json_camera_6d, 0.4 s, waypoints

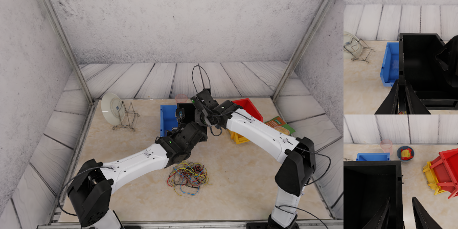R 143 13 853, 1 1 100, 100 -2 -1, 45. L 32 65 808, -1 -31 95, 100 -2 0, 10. Camera 867, 0 -66 -75
{"right": {"position": [0.143, 0.013, 0.853], "rotation": [-0.016, -1.000, 0.010, 1.000, -0.016, -0.011], "gripper": 0.045}, "left": {"position": [0.032, 0.065, 0.808], "rotation": [-0.021, -0.949, -0.314, 1.000, -0.022, -0.001], "gripper": 0.010}}

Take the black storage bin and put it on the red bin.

{"right": {"position": [0.137, 0.007, 0.853], "rotation": [-0.019, -1.000, -0.005, 0.999, -0.019, 0.026], "gripper": 0.042}, "left": {"position": [0.032, 0.065, 0.808], "rotation": [-0.018, -0.950, -0.313, 1.000, -0.018, 0.000], "gripper": 0.000}}
